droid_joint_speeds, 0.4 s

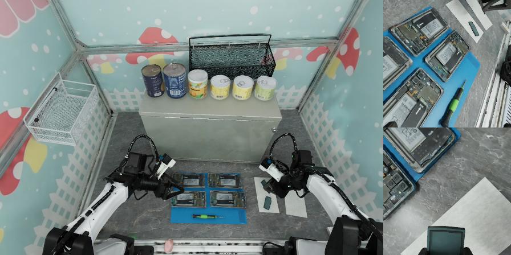R joints -7 76 45 -48 -28 -48, 250 -258 88, 23 43 -87, 71 -69 -16, 26. L joints -13 69 41 -33 54 14, 221 118 152, 10 -86 -51, -69 -43 59, 77. Camera -91 35 908, 62 3 -78, 2 -100 -3

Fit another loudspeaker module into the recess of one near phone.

[0.25, -0.22, -0.24, 0.42, -0.29, 0.26, 0.76, 0.01, 0.16, 0.03, 0.09, 0.21, -0.26, 0.17]
